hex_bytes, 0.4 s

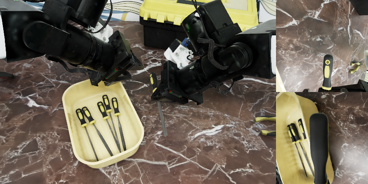R 38 369 281, -62 77 17, 78 62 6, 3. L -16 319 320, 58 73 36, 74 -66 14, 36. Camera 481, -1 78 63, 100 1 0

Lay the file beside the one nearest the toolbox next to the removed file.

88B96780D4C68667F1FFF85D6837FAB638568279B5
